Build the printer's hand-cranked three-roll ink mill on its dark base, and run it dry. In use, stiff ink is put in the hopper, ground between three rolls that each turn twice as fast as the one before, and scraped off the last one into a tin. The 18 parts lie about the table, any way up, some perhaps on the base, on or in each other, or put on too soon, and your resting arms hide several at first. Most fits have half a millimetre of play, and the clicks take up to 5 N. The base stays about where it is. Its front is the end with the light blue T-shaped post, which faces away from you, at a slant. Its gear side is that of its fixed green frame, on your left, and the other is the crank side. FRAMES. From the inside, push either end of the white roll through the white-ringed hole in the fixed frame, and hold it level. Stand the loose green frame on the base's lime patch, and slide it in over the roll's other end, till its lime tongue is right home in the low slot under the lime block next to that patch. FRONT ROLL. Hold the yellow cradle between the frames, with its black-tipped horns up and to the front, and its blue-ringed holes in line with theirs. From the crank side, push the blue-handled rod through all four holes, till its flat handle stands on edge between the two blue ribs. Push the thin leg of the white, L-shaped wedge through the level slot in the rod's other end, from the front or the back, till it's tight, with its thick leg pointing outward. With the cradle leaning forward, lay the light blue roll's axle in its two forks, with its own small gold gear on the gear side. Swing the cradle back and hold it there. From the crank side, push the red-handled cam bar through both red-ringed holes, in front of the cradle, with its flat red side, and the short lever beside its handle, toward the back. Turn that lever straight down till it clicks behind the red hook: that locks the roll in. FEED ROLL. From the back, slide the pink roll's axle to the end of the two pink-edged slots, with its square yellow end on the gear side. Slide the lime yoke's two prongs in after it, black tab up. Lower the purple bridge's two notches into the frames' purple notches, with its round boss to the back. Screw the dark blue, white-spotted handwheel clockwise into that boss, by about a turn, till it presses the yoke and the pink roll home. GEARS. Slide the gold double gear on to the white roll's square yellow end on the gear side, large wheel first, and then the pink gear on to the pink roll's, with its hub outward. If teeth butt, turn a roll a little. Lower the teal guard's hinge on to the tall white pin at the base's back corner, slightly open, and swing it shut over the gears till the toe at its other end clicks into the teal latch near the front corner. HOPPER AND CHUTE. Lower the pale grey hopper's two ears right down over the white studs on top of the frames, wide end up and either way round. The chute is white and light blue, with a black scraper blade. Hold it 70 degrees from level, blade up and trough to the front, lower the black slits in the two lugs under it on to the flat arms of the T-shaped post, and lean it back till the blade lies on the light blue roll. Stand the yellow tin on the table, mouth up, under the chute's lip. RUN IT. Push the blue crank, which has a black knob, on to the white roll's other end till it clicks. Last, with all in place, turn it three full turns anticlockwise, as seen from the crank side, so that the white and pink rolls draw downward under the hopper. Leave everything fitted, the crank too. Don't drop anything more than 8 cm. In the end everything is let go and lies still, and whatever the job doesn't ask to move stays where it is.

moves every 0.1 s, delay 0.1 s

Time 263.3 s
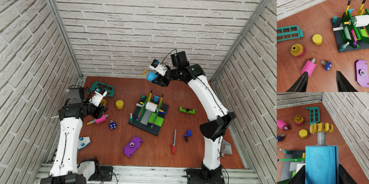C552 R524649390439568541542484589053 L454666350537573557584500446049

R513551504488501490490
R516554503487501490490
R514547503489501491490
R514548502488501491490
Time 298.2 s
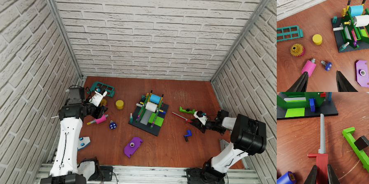C552 R593717356429555544551498586019 L454666350537573557584500446049

R499489501 L502496508499499501500
R499477502 L505492517498499502500
R494471510500497500490 L511493529497497502482
R488472516498495501490 L517497535497496502482
R482478518495493502490 L519501538498495502490
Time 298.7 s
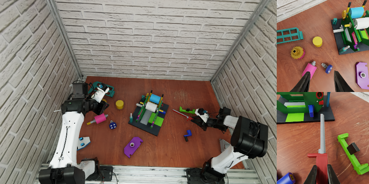C552 R593710359429554545550494586019 L457665355537575555583500445037

R485490508493496502490 L511500529500494502500
R485500505492497503490 L512498531502493502500
R483507505490498503490 L516497532502493502500
R480506511491497503490 L524498538502494501500
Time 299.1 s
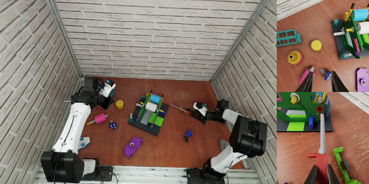C552 R589703364426554540544493590019 L464667363535578553584499446032

R486505510493498502490 L517498531502494501500
R491508506494500501490 L518500529503493501500
R493513502494502501490 L522499529504493501500
R492515502495502501490 L530500533504494500500
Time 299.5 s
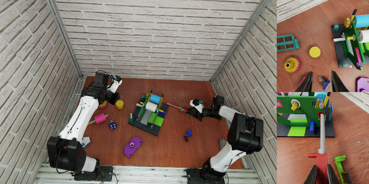C552 R584702367424553536541496591019 L470669370533579553585500448032

R493516501495501500490 L521499527504494500500
R493516500495501500490 L521500526504493500500
R493516500495502500490 L525500526504493499500
R491516501495502500490 L533501530505493499500
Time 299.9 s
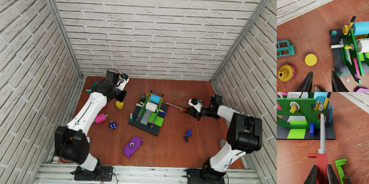C552 R582702369423553536541497591019 L480671377531578554586501450032

R494516500495502499490 L526501523504495499500
R497515499495502499490 L525502522504494499500
R501515498495502498490 L527501522505493499500
R501515497495502498490 L535502525506493498500
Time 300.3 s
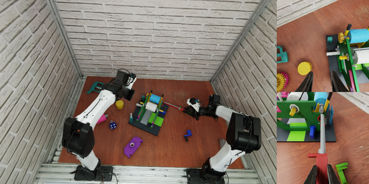C552 R579702370423552536541498591019 L491674382531578555587501451032

R501516497495502498490 L528503519504495499500
R501516497495502498490 L528504518504494498500
R501515497496501498490 L529503518505493498500
R501511498497501499490 L536505520506493498500
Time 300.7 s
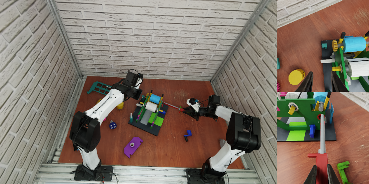C552 R579704369423553535542500591019 L501677386530577556588501452032

R501505500 L529504516505495498500
L529506515505494498500
L527504515505494497500
L528504516506493497500
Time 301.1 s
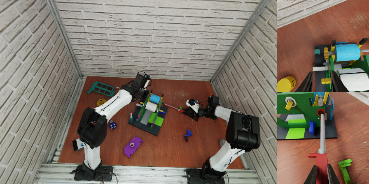C552 R580706369424555535542501591019 L512681388530576558589501454032

L527505514505494497500
L520503511504495498500
L513502514504495498500
L509502515504495499500
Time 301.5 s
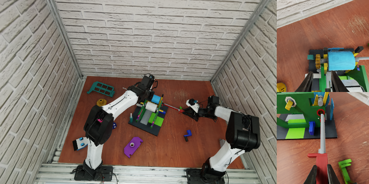C552 R580706369424555535542501591019 L520684389530574560590500456032

L508504515504496499500
L508505513503497499500
L508504512503497499500
L508503512503497499500
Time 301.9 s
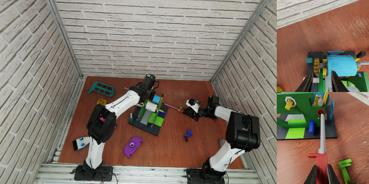C552 R580706369424555535542501591019 L521686391529574561590500457032

L508502512504497499500
L508502511503498499500
L506501509503498499500
L504499508503498499500
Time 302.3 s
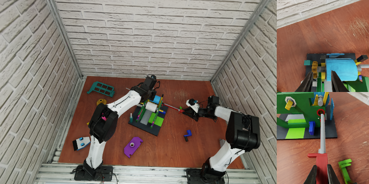C552 R580706369424555535542501591019 L523688393529573561590500457032

L503498507503498500500
L503499506503498500500
L503499506502498500500
L503499506502497500500
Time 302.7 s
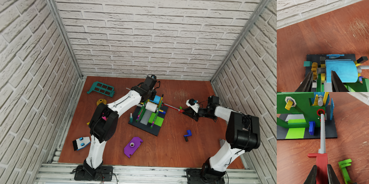C552 R580706369424555535542501591019 L523688393529573562590500457032

L502499505
L500500503
hold
hold
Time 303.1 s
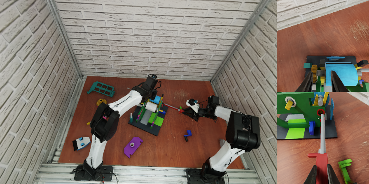C552 R580706369424555535542501591019 L524687395528572564591500459032

hold
hold
hold
L502505505
L504509508
